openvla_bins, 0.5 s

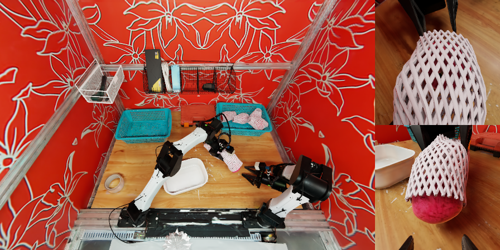R 324 260 846, -84 -24 48, 51 -62 59, 46. L 220 177 873, 65 70 31, -62 72 -32, 59. Camera 875, -1 -64 -77

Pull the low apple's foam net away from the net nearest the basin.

128 128 128 128 128 128 118 111 126 144 110 143 115 126
